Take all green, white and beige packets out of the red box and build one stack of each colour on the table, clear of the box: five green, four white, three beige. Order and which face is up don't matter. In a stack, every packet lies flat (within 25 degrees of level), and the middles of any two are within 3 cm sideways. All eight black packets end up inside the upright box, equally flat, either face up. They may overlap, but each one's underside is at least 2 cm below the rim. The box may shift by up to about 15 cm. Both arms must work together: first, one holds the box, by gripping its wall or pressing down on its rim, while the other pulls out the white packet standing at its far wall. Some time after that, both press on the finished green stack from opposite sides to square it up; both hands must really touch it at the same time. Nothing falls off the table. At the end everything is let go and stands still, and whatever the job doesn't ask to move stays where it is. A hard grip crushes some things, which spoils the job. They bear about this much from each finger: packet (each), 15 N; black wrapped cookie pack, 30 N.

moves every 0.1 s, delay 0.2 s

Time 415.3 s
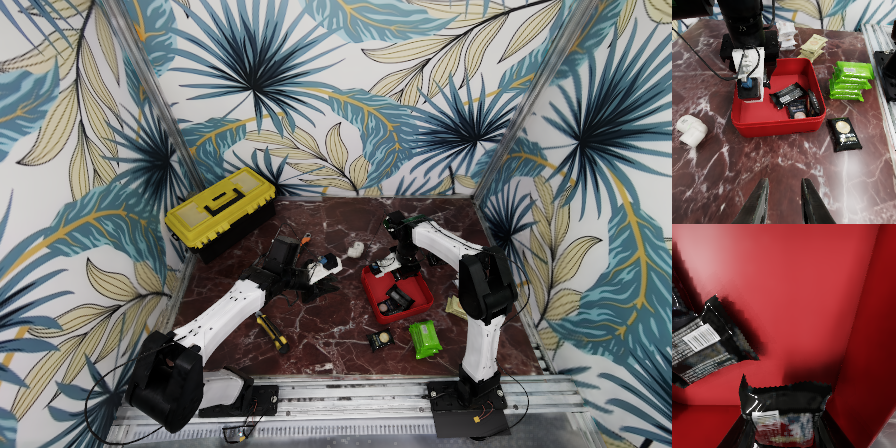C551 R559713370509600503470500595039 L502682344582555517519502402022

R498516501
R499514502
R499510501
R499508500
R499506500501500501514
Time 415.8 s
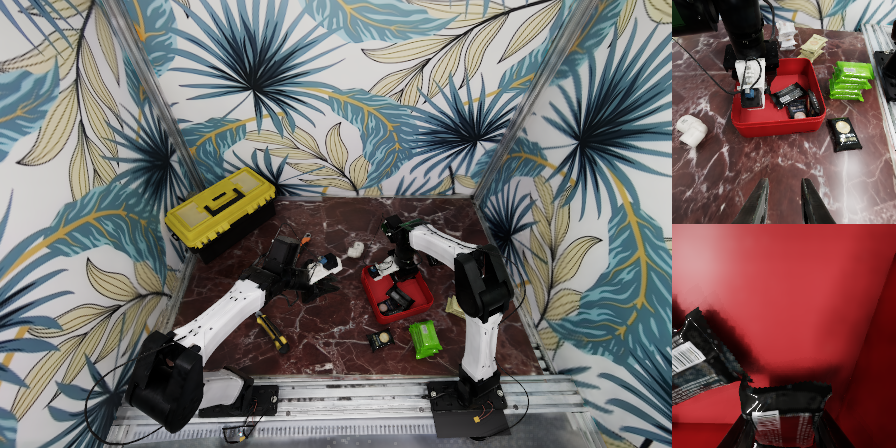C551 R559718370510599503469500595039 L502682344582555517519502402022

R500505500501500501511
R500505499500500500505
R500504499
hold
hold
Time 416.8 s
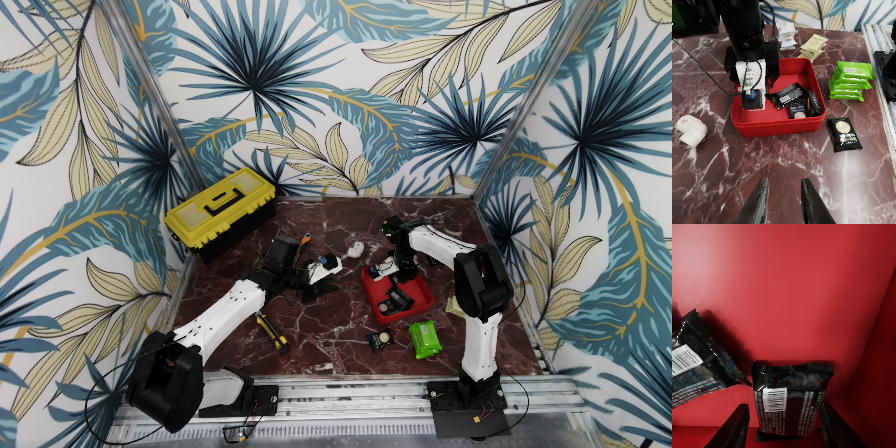C551 R559718370510599503469500595050 L502682344582555517519502402022

R503452463487502514500
R504470448482503518495
R504481444480504520495
R501487456484503516495
R497488462486502517495
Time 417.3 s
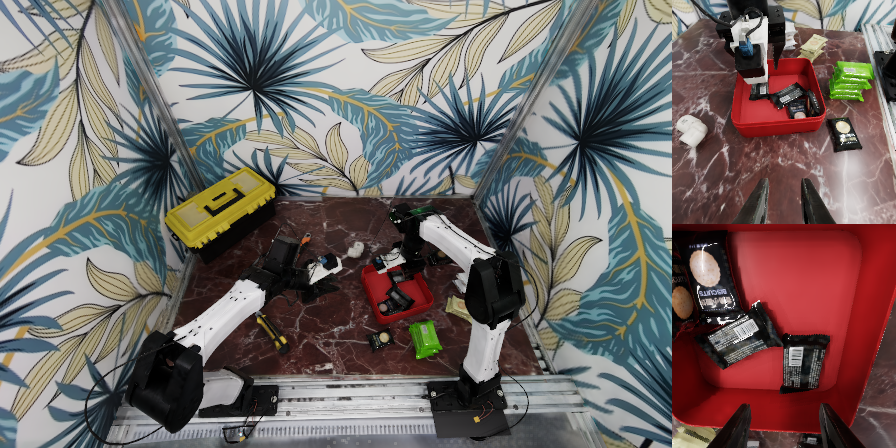C551 R559703364499600494470506595047 L502682344582555517519502402022

R495489467489502517495
R498490466489503516495
R498487475492502513495
R496488481494502512495
R496490483494502511495
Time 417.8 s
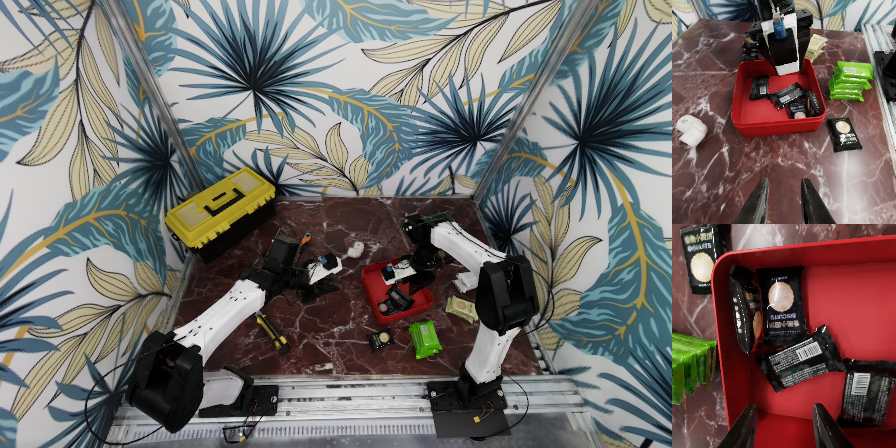C551 R560704351484596476470519594038 L502682344582555517519502402022

R498492482494503511495
R499492485495503510495
R498491487496503509495
R497490489497502509500
R497490489497502509500
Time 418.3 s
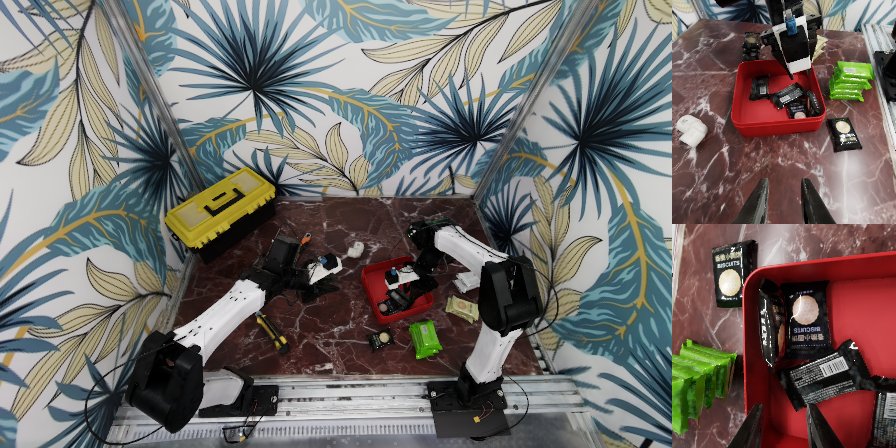C551 R560706345476592468470524592029 L502682344582555517519502402022

R498491490498503509500
R498490493499503507500
R498488497500502506500
R497487500501502505500
R498487500502502505500
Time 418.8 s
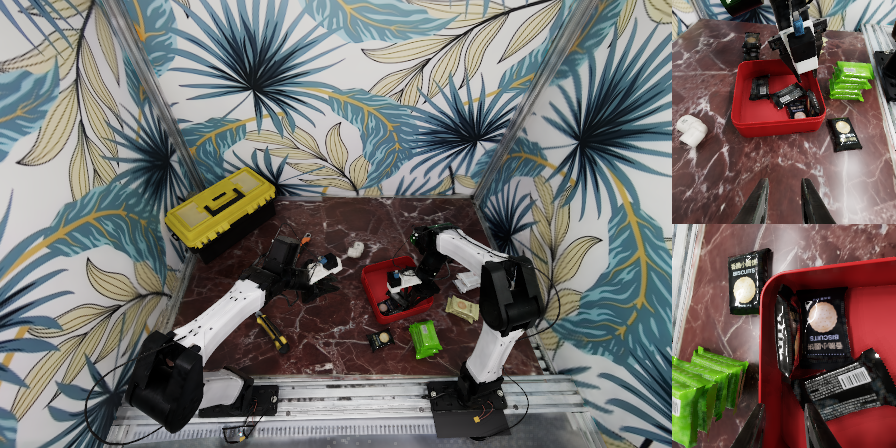C551 R560707342472589464469528591027 L502682344582555517519502402022

R498487500501502504500
R498487500501502504500
R499489500501502503500
R499491499
R499494498
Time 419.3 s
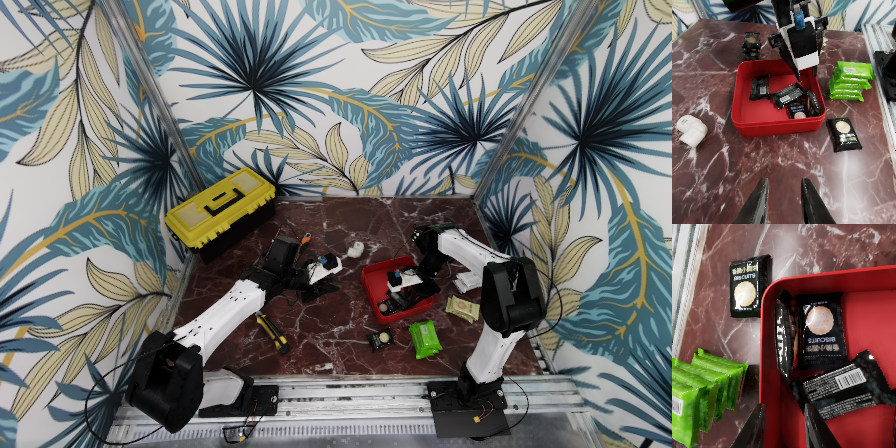C551 R559706342469588465469526592027 L502682344582555517519502402022

R500497499
hold
hold
hold
hold
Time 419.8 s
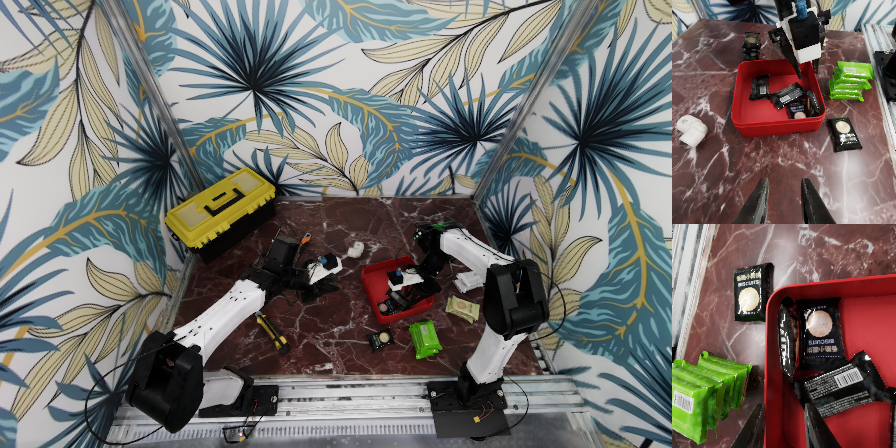C551 R559704342467588465470525592027 L502682344582555517519502402022

hold
R500504500
R500507501
R500508501
R500511501
R500513502
R500514502
R500517501
R500519500
R500519500
R501519499
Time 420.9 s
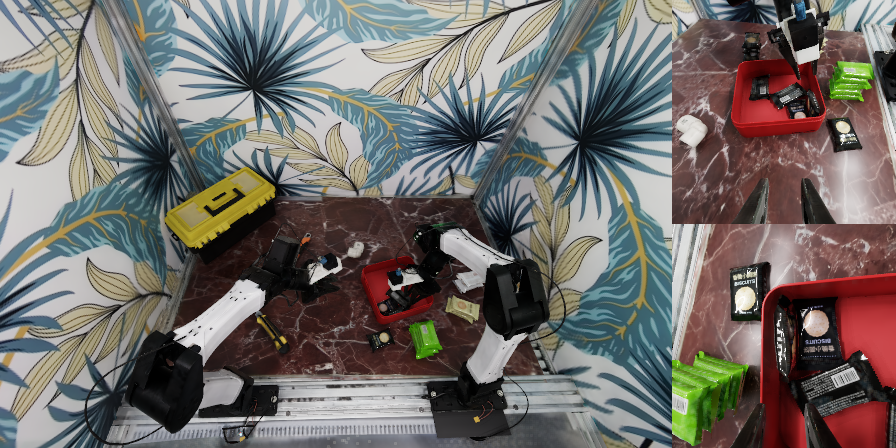C551 R559705342467588466470524592027 L502682344582555517519502402022

R501520499
R501518499
R501519499
R501519499
R501519498
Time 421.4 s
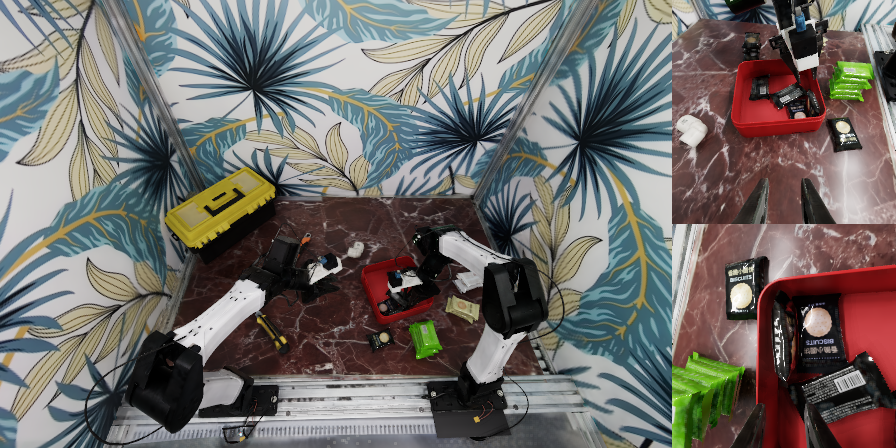C551 R559708342467588466470524592027 L502682344582555517519502402022

R501519498
R501520498
R501519498
R501519498
R501520499
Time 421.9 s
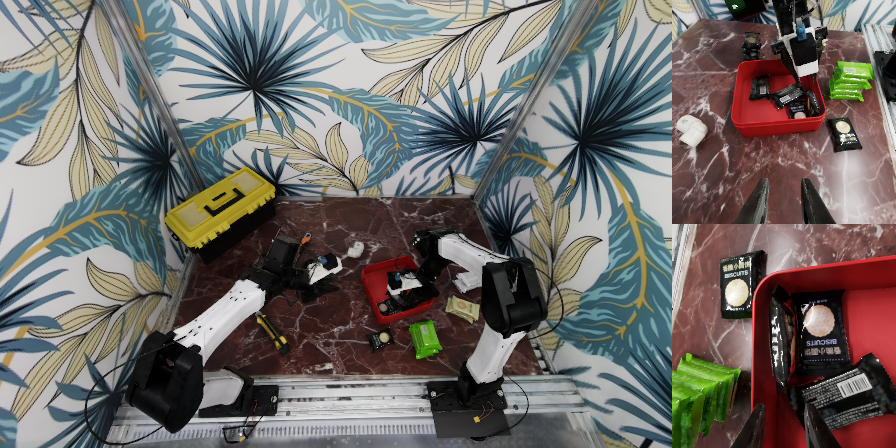C551 R559710341467588466470524592027 L502682344582555517519502402022

R501519498
R498516498
R495513497
R494512497
R492512495
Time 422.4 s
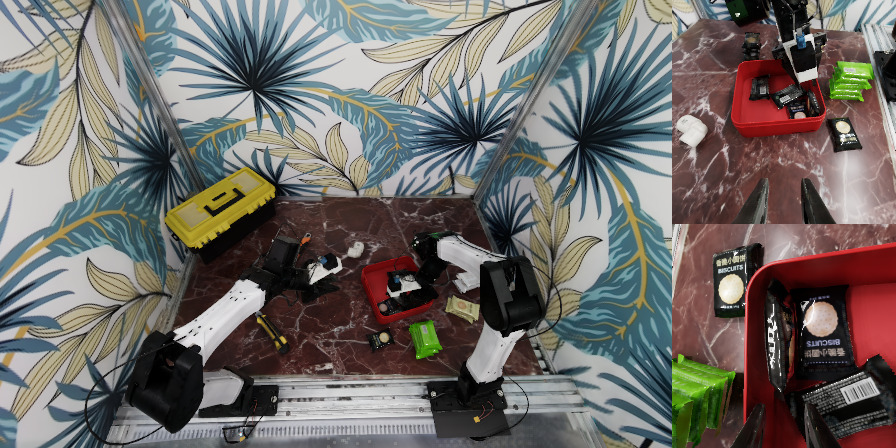C551 R559713341467588466470524592027 L502682344582555517519502402022

R490511494
R489510494
R491510498
R493509502
R494509504
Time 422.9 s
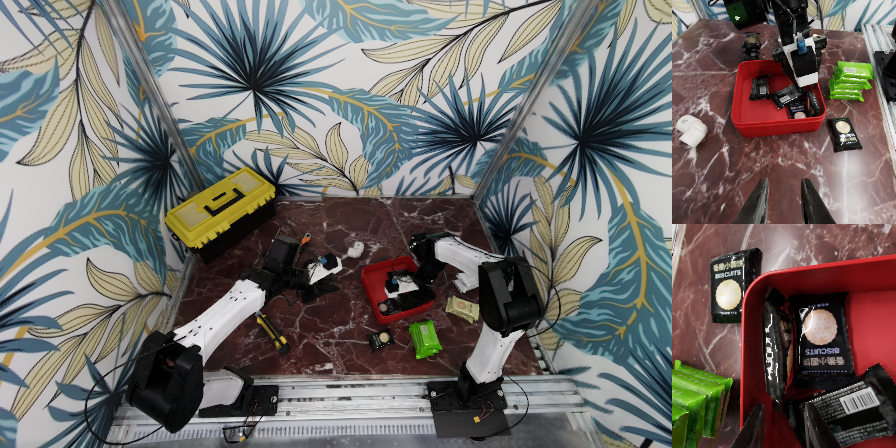C551 R557714341467588466470524592027 L502682344582555517519502402022

R493509506
R493508508
R493508507
R493508501
R493508495
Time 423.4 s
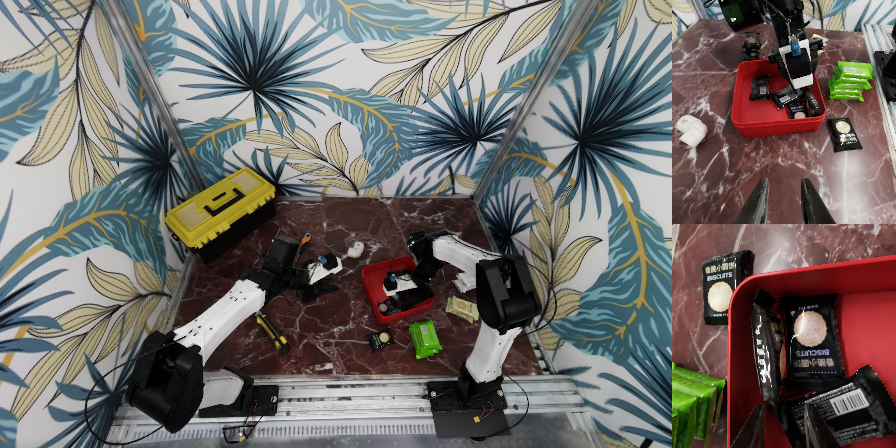C551 R557714343467588467470524593027 L502682344582555517519502402022

R493508491
R493508489
R491507490
R489505493
R489504496
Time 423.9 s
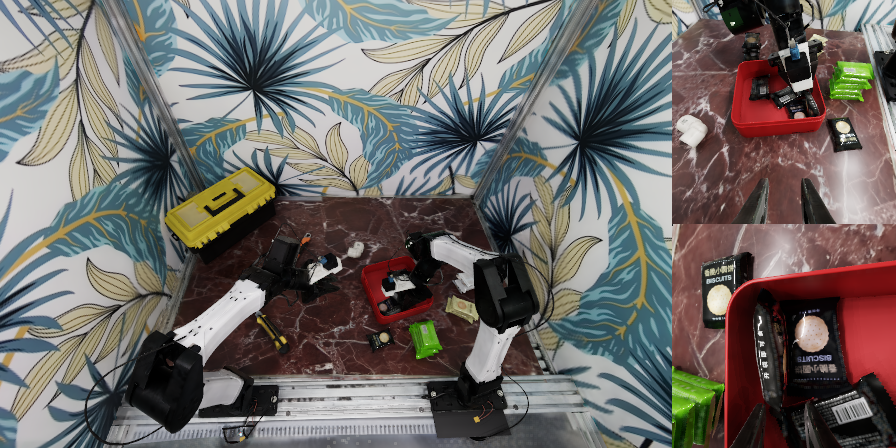C551 R556715342467588465470526592027 L502682344582555517519502402022

R488504496
R487503496
R488503497
R487503497
R487503497
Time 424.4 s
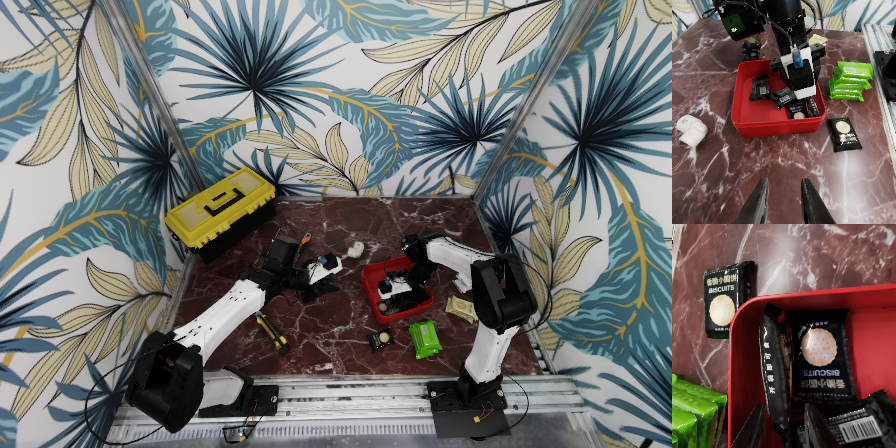C551 R553715340468588464470527592027 L502682344582555517519502402022

R488503497
R488503496
R488503496
R488503497
R490504499
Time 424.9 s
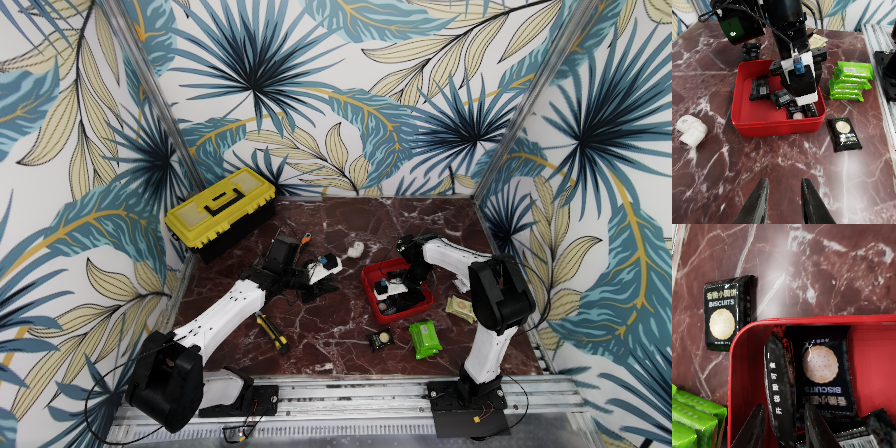C551 R550715339468588464470527592027 L502682344582555517519502402022

R493505501
R494506502
R494506501
R495506501
R495506501
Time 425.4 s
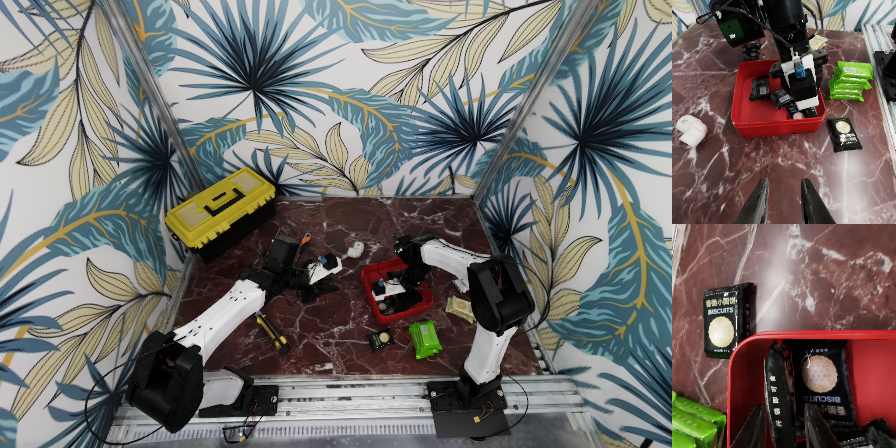C551 R549715339468588465470526592027 L502682344582555517519502402022

R495506501501500501495
R495506500501500501495
R495505500501500501495
R497505500500500500495
R498504500500500500495
R499503500500500500495
R500503500500500500495
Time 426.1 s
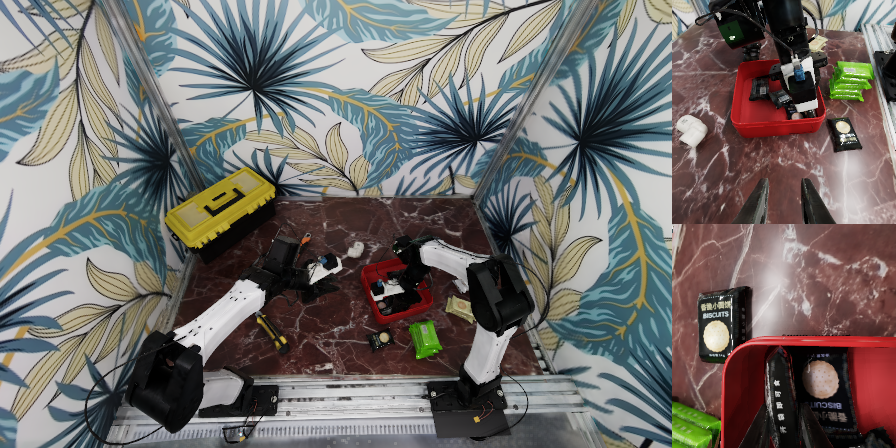C551 R548716339467588466470525592018 L502682344582555517519502402022

R500503500500500500495
R500503500500500500495
R501503500500500499495
R501503501500499499508
R501502501
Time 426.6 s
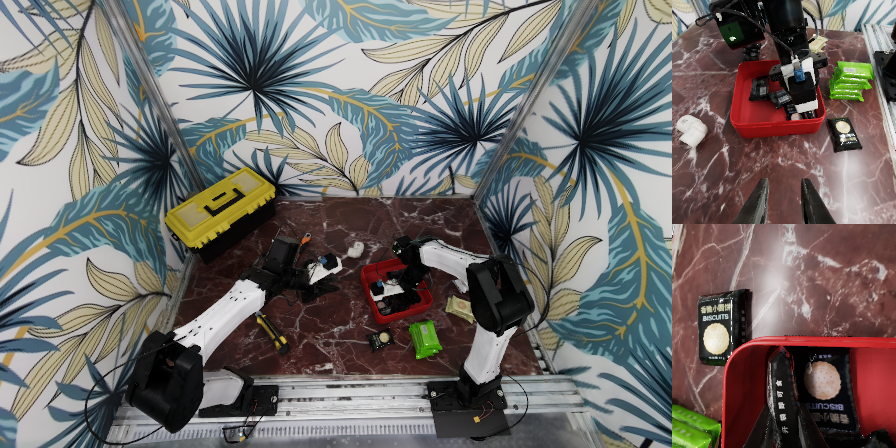C551 R547716339466588465471525592015 L502682344582555517519502402022

R501502501
R501502500
R501502501
R501502501
R501502501
R501502501
R501502501
R503493501
R505484501
R507475502501500499500
R508467503
R507465506508500502500
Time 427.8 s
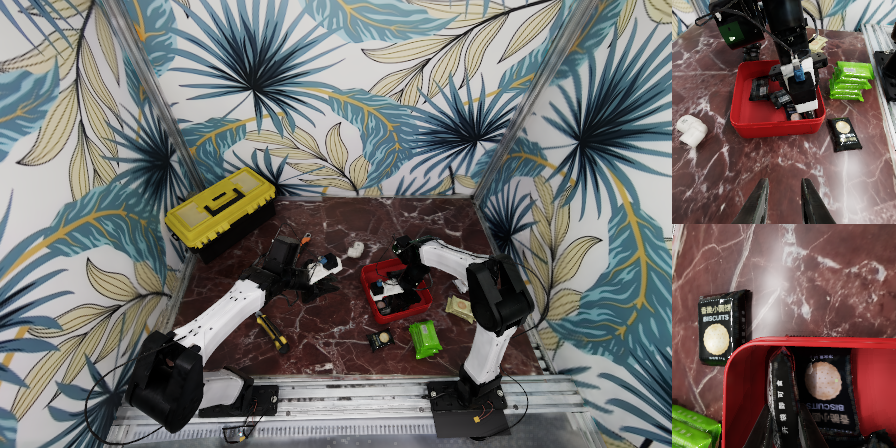C551 R547716339466588466470525592015 L502682344582555517519502402022

R505465509516500504500
R503468512522500506500
R501475517524500507500
R499484522525500507500
R498489526526500507500
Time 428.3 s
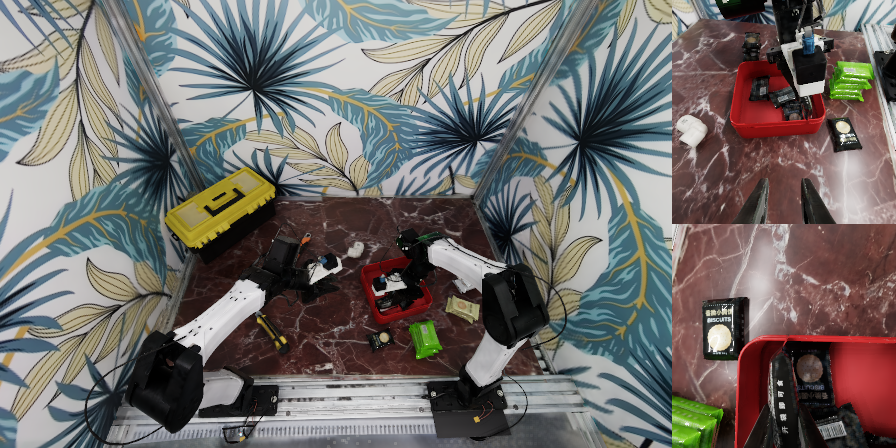C551 R546708342462590478469510595015 L502682344582555517519502402022

R497490529528501507500
R496488532530501508500
R495485535531501508500
R494484537531501509500
R494483538532501509500
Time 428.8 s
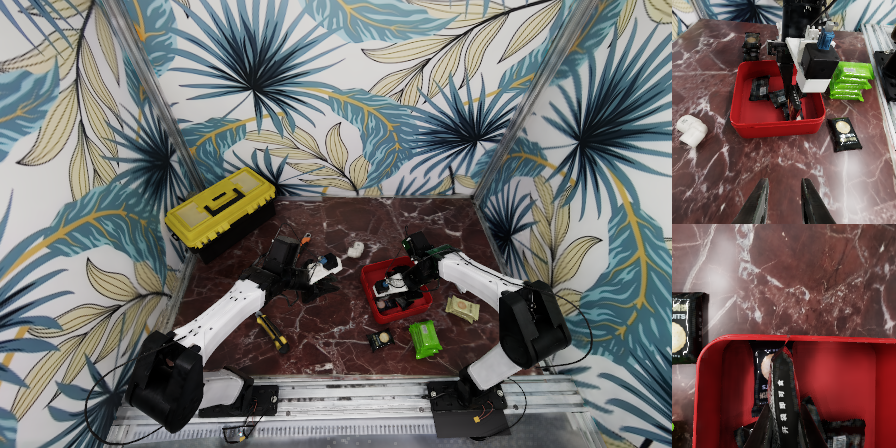C551 R545708348454589502470482594015 L502682344582555517519502402022

R494483538532502509500
R496481532526501507500
R496479532526502507500
R496479531525502507500
R497481528524502506500
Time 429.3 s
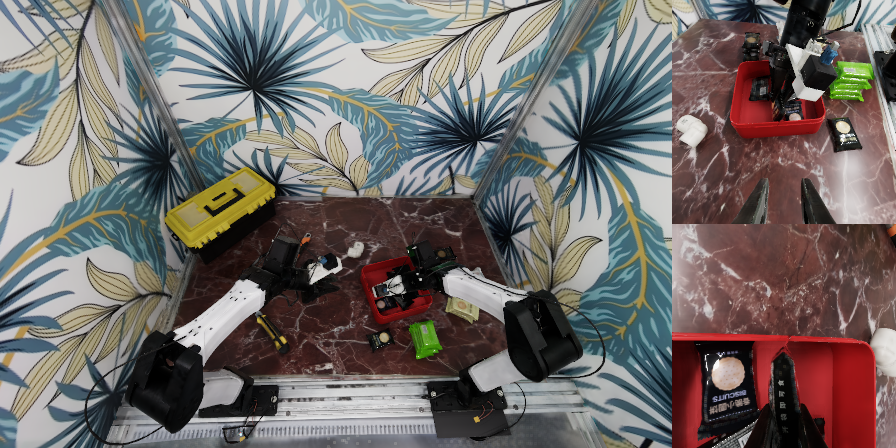C551 R542710356446580525473456585015 L502682344582555517519502402022

R498479525520502505500
R498478524519501505500
R498480522518501505500
R499484521518501505500
R499485521519502505500
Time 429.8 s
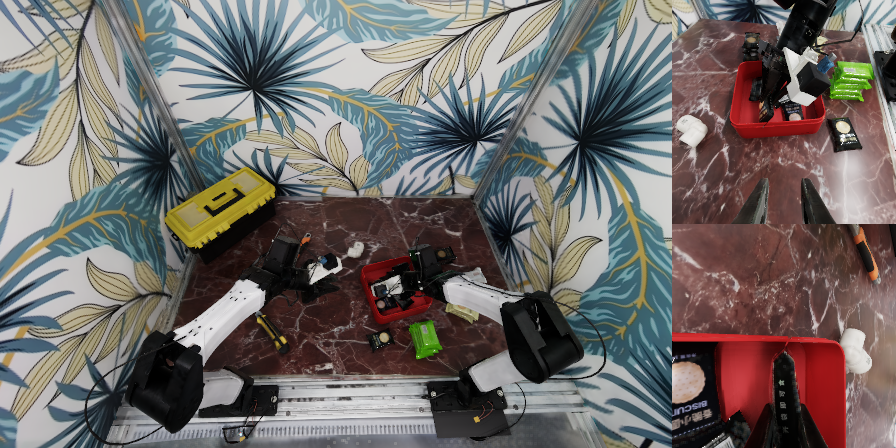C551 R541710361442572538476440577015 L502682344582555517519502402022

R499485521518502504500
R499485519514502503500
R500484517511502502500
R501485514509501501500
R501487511507501501500
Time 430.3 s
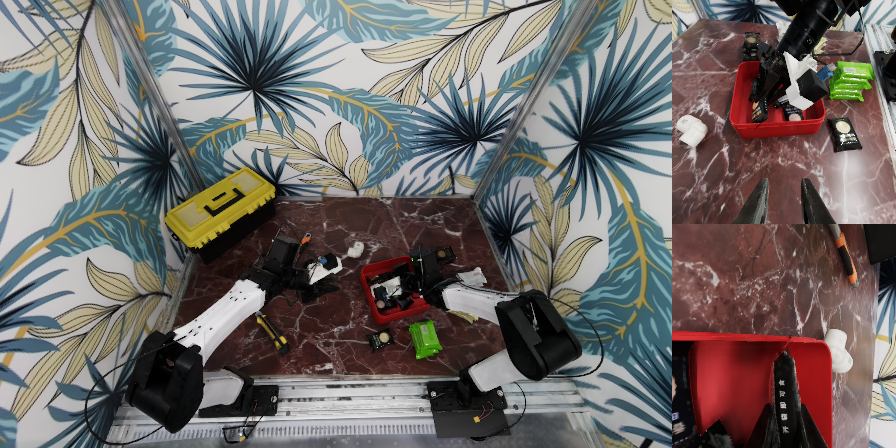C551 R540710364439564546479430569015 L502682344582555517519502402022

R502488510506501501500
R502488509505502501500
R502489508505502501500
R501491506504501501500
R501492505503501500500
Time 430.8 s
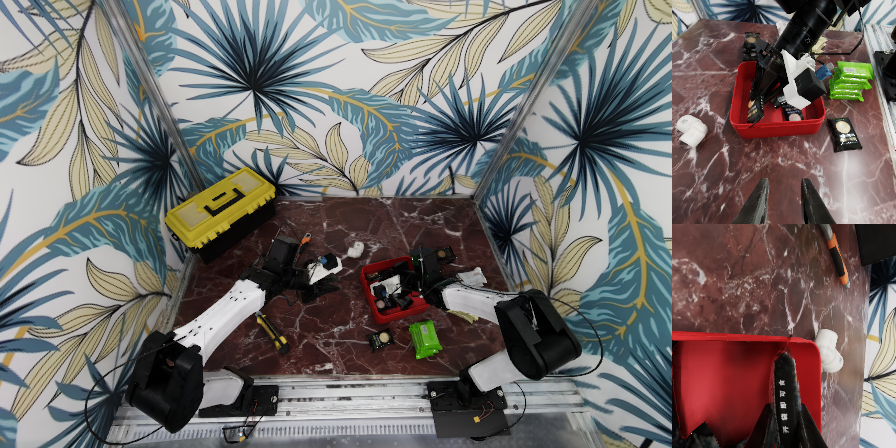C551 R539709366438562549479428566015 L502682344582555517519502402022

R501494503
R501494502
R500495502
R500497501
hold
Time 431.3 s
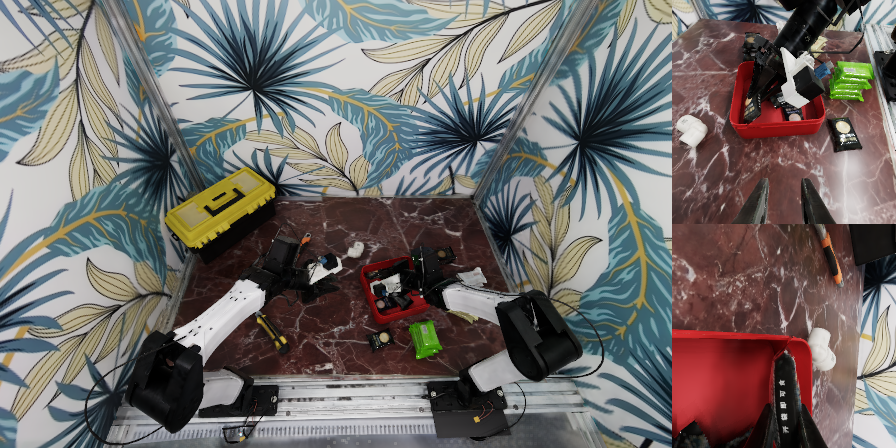C551 R539707367439560551480426564015 L502682344582555517519502402022

hold
hold
hold
hold
hold
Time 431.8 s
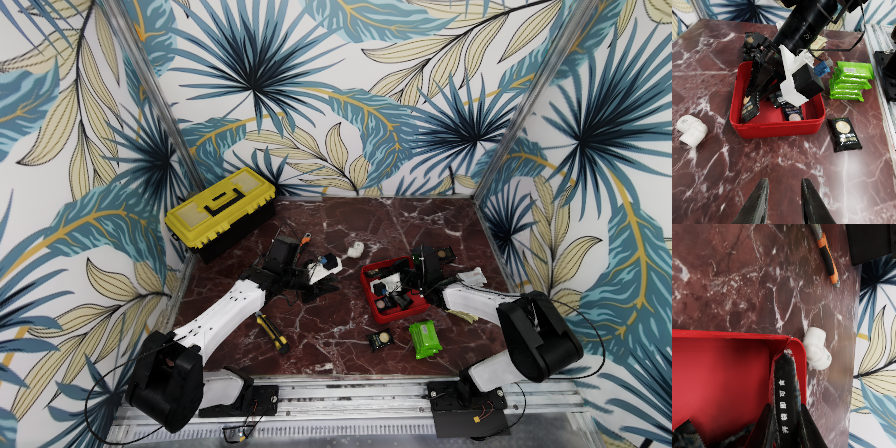C551 R539706367439560552480425563015 L502682344582555517519502402022

hold
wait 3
R501510501
R502520502500502501500
R502527502
R503535500
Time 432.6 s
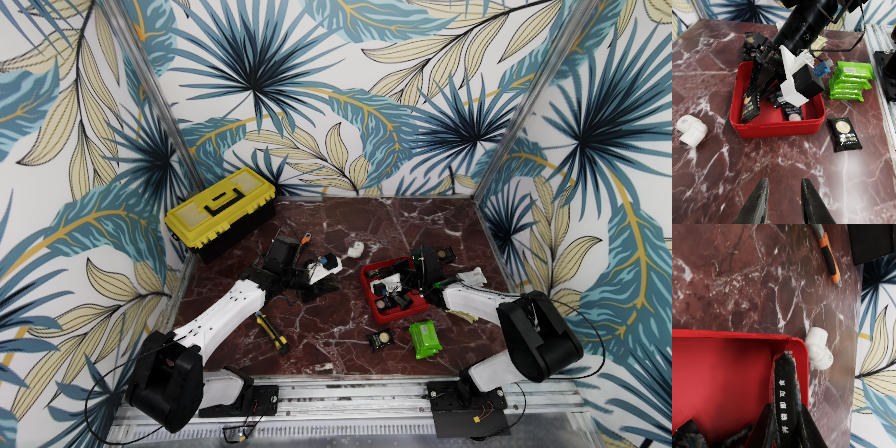C551 R539707367439560551480425563015 L502682344582555517519502402022

R503529500
R503520501
R503512501
R503510500
R503510498498502500514
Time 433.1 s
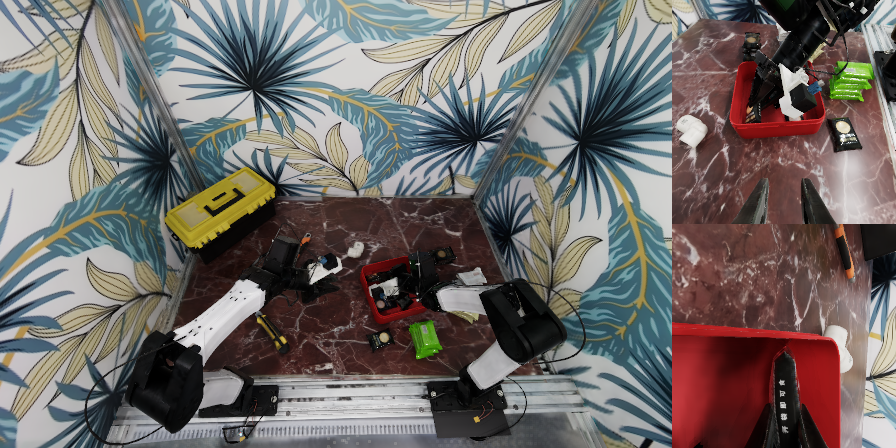C551 R539714368439560552480425563014 L502682344582555517519502402022

R503512497497502500513
R504512496497502500507
R503512496497502500500
R503511496497501500500
R502507498
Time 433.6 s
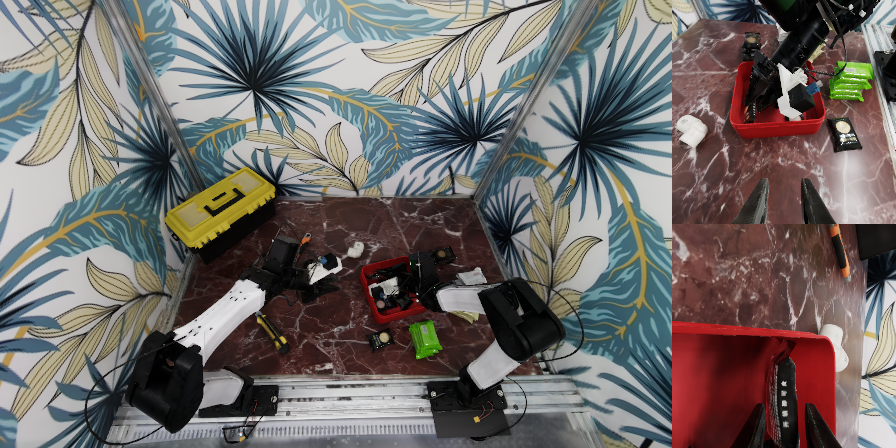C551 R539715369439559553481424562027 L502682344582555517519502402022

R509505491
R516503484
R521499479
R520489478
R517465479502497501500
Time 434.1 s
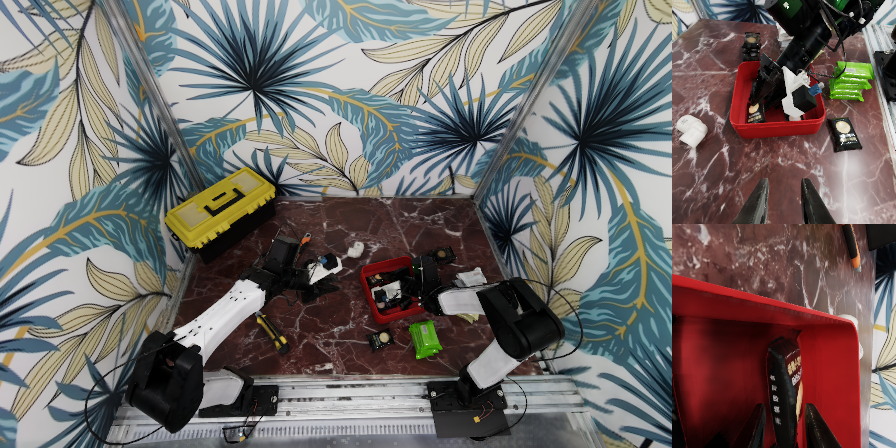C551 R543718366441561553483426565027 L502682344582555517519502402022

R516449477501496500500
R515439479497496498532
R515441479490497496532
R521461488481498492516
R528481492474499490500
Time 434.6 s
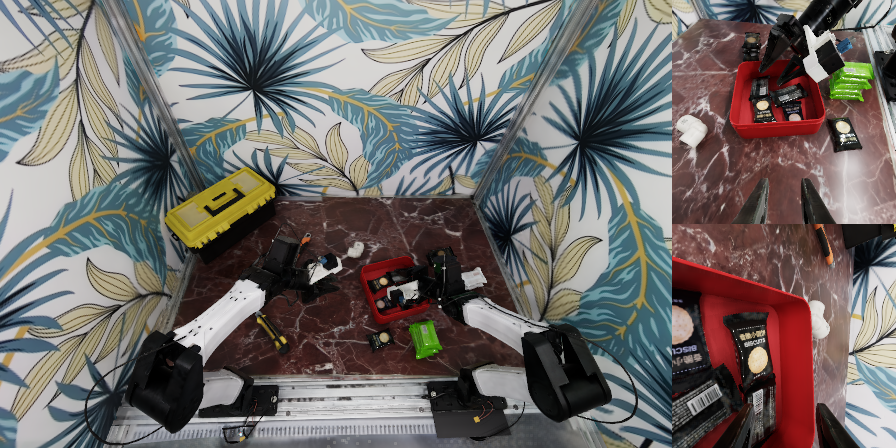C551 R552700362442558558485423562051 L502682344582555517519502402022

R533504498472500489500
R533517500473499490500
R530519500476498492500
R529514505480497493500
R529508510483497493500
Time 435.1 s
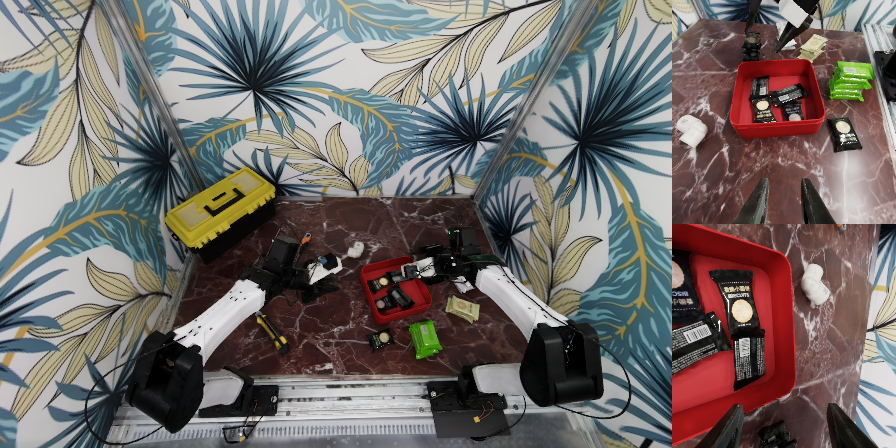C551 R565694368454576545482442580059 L502682344582555517519502402022

R530506512484498493500
R531507512484498492500
R532508511483499492500
R532509510482499492500
R533509510481499492500
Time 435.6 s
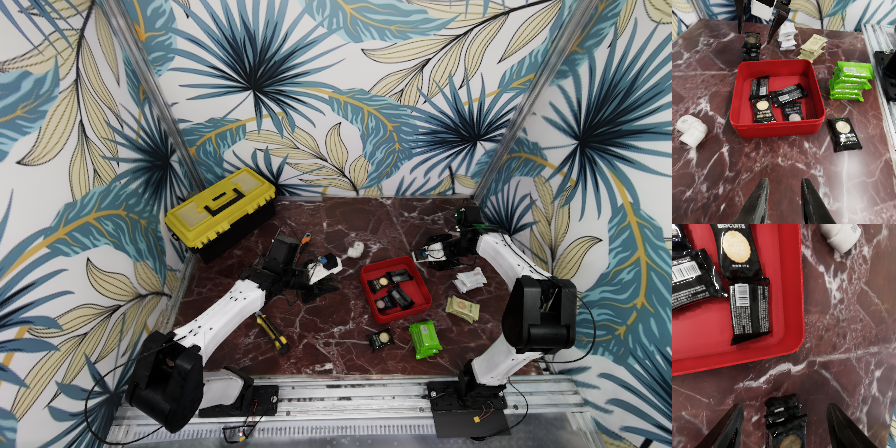C551 R578698378462588530480461590059 L502682344582555517519502402022

R531508507481499492500
R528507504482499493500
R521505497484499494500
R515506492485499495500
R511506490486498496500
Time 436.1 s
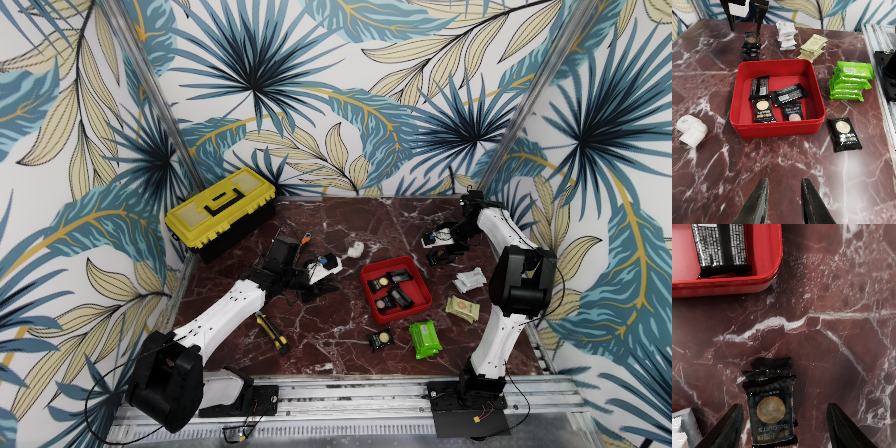C551 R592703389472595516481478596059 L502682344582555517519502402022

R509507491487498497500
R508506491488499498500
R506504490489499498500
R505502490490499498500
R504501491491499498500
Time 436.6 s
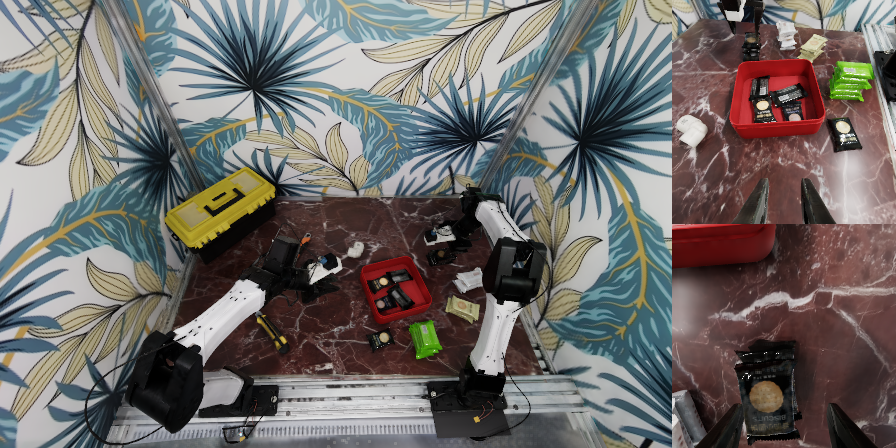C551 R597707391478597507481489598059 L502682344582555517519502402022

R504502491491499499500
R504503491491499499500
R502501490492499500500
R501499489493499500500
R499497488494498501500
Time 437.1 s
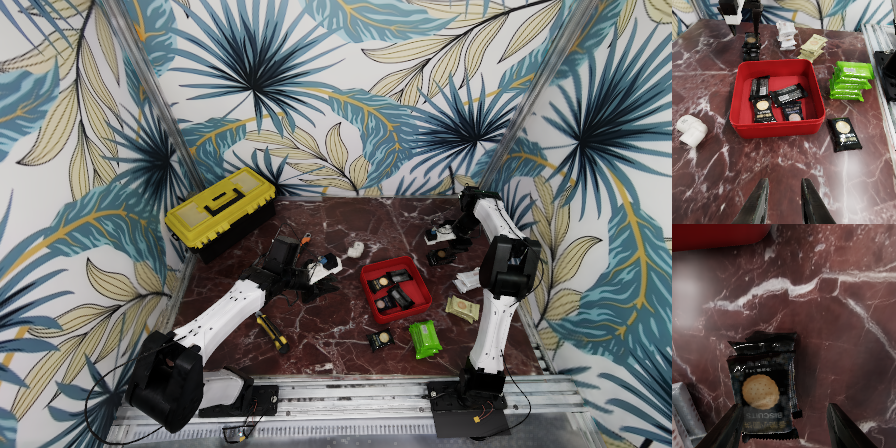C551 R599709393481598503481494598059 L502682344581555517519502402022

R498496489495498501500
R498496489495498501500
R498496489495499501500
R499497490495499501500
R499498492496499501500
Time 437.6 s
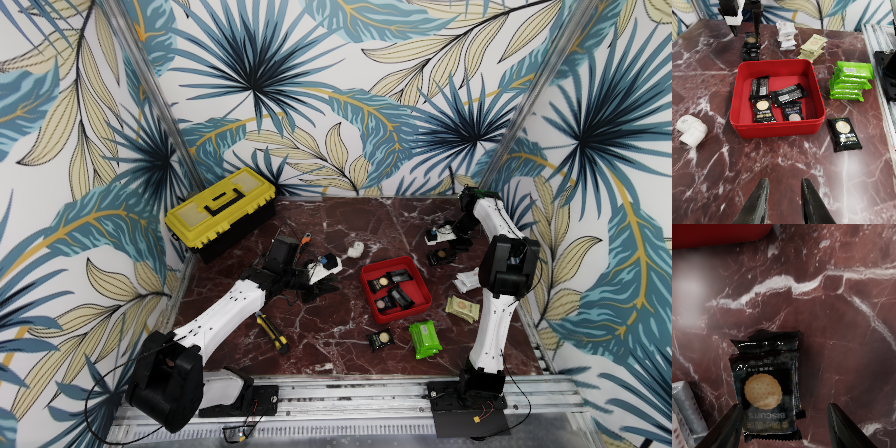C551 R599709392481598501482496598059 L502682344581555517519502402022

R499500494497499500500
R499501497
hold
hold
hold
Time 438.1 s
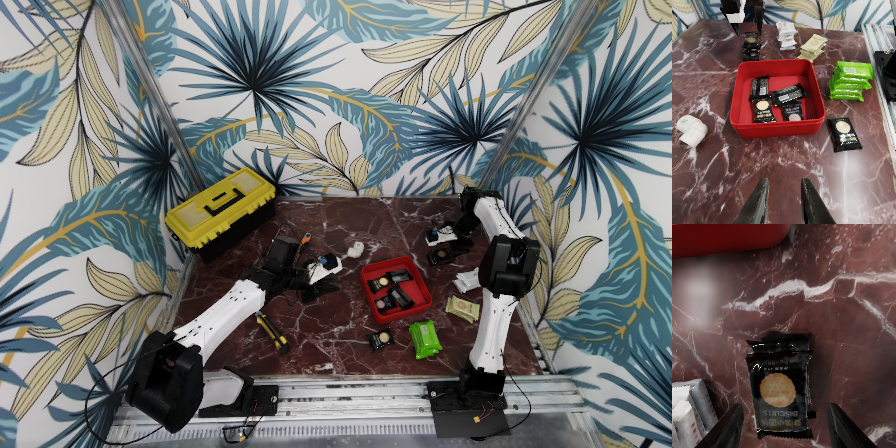C551 R599708390481598496481500598059 L502682344581555517519502402022

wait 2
R501501499505498500500
R502502497509497500500
R503501496511497500500
R504491504514498500500
R505485512515499500500
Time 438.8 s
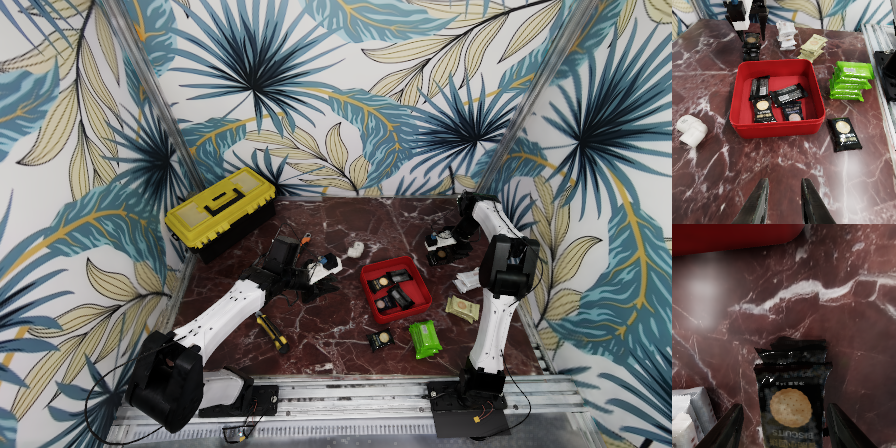C551 R599712387481598494480502598059 L502682344581555517519502402022

R503487512512499500500
R501491508509500501500
R499494506507500501500
R499496505506500501500
R499496506506500501500
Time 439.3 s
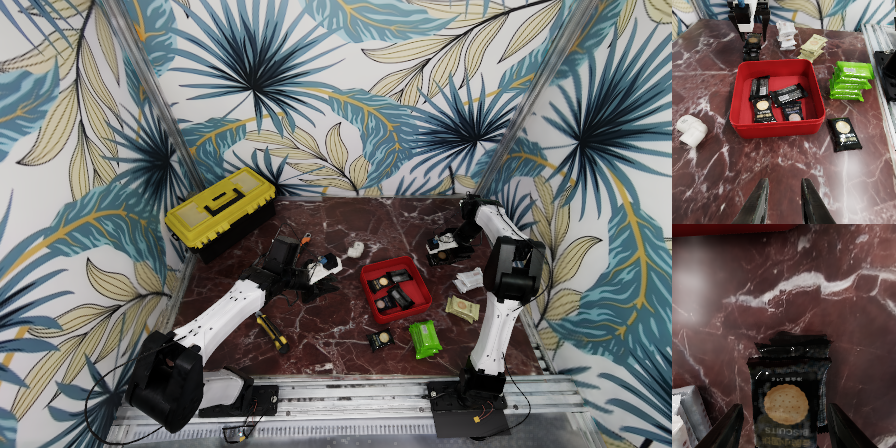C551 R600713387482598501477495597059 L502682344581555517519502402022

R499497506506500501500
R499497505505501501500
R498496504505501501500
R498495504505501501500
R498495503504501502500
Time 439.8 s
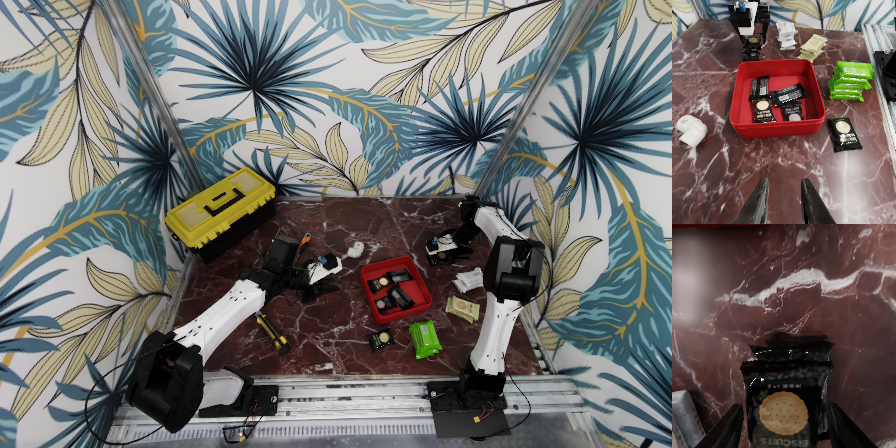C551 R600715388482598502477494597059 L502682344581555517519502402022

R498493503504501502495
R498493502504501502495
R498493502504501502495
R498492502504501501495
R499491502503500501495
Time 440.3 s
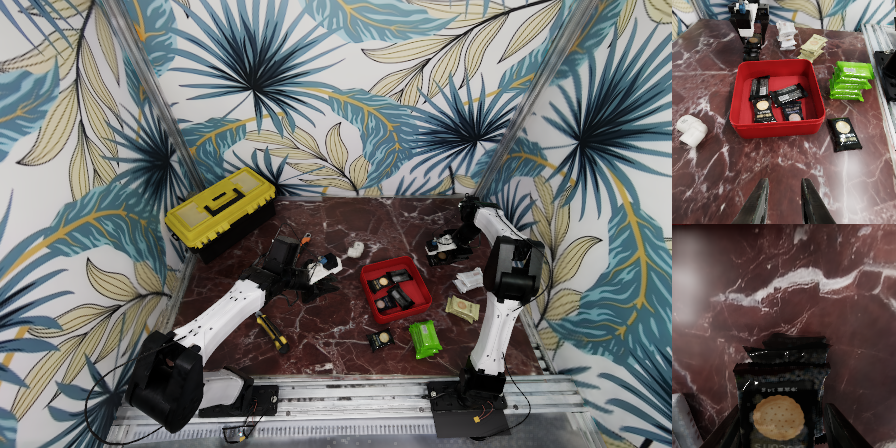C551 R600716388482598503477493597054 L502682344581555517519502402022

R500493503503500500495
R500496502501500500495
R501499501501500500495
R501500501500500500495
R501500501500500500495
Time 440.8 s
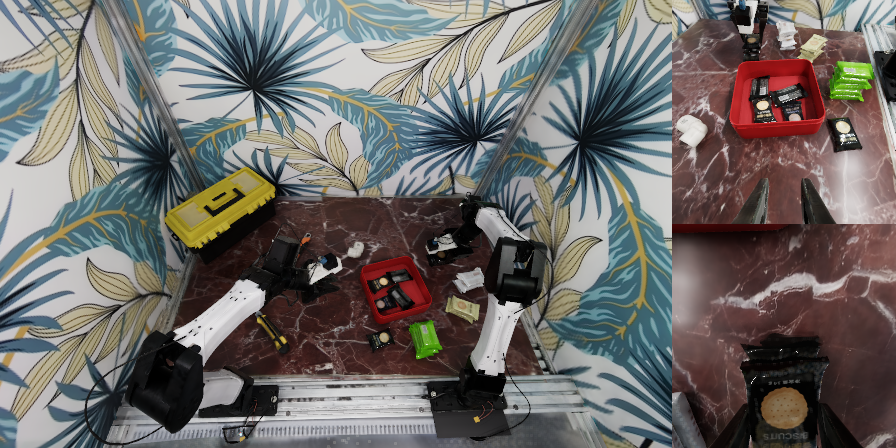C551 R600714389481598506477490597045 L502682344581555517519502402022

R500500500500500500495
R500500500500500500495
hold
hold
hold
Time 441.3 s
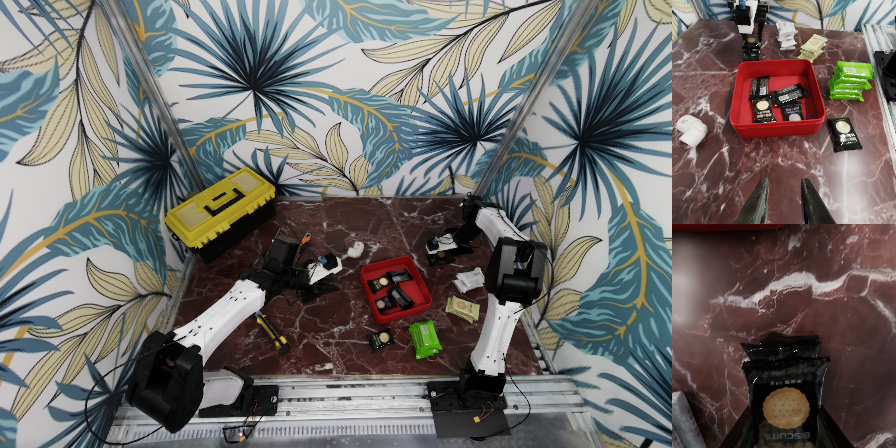C551 R600714389480598506477490597038 L502682344581555517519502402022

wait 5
R500490500500500500495
R500479500500500500495
R497458499499500500495
R493442495498500500495
R479455486497499500495
R465477475494499500508
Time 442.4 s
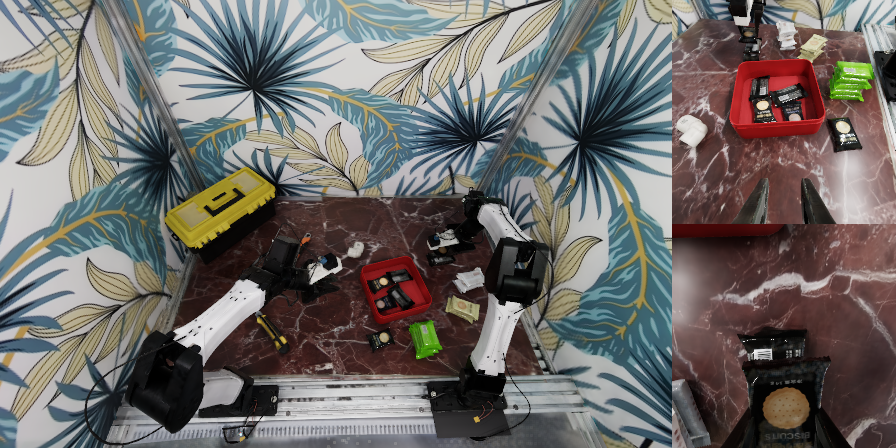C551 R600707391481598508477487597036 L502682344581555517519502402022

R454498468491499501500
R463507476492499500500
R467509480493500500500
R468507483496501499500
R462505482497501499500
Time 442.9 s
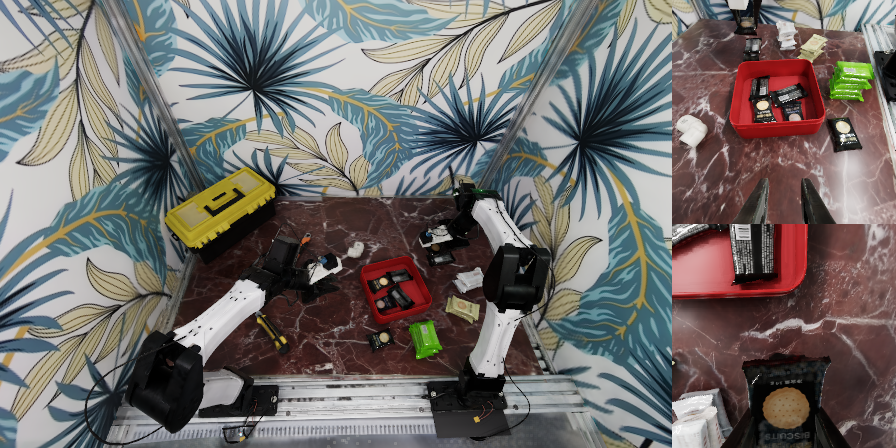C551 R588698384480598505474490596036 L502682344581555517519502402022

R469502488
R468503489499500498500
R469505488
R467507486498501498500
R470505488
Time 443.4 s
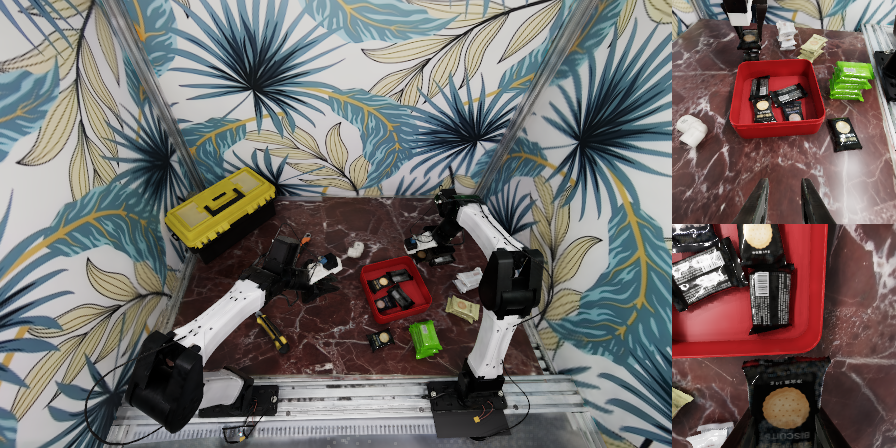C551 R576699378479598501474494596036 L502682344581555517519502402022

R477507492
R483510493499502498500
R485511494
R486510495
R488510496
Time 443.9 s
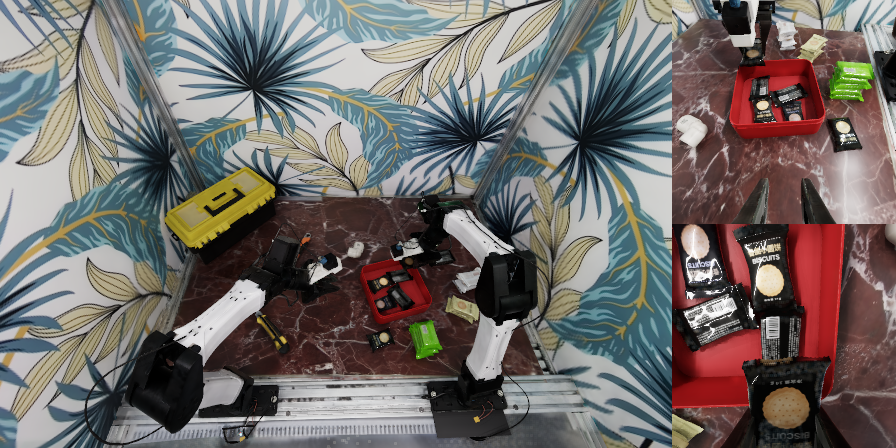C551 R566702373479598499473496596036 L502682344581555517519502402022

R490508497
R491507497500500498500
R491507497
R491507496
R493507496
